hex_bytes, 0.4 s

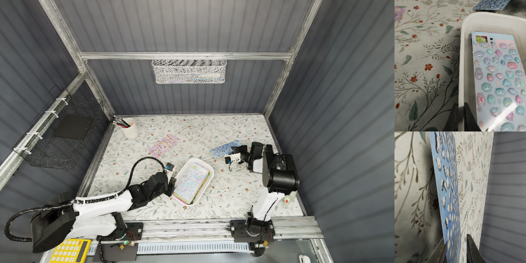R 219 833 544, -47 48 74, -14 -87 47, 23. L -122 810 339, 44 65 61, 85 -10 -51, 6. Camera 876, 0 77 64, 100 0 0

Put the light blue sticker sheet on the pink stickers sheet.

9129435F887580B7B1A8B800800800800800800FFF
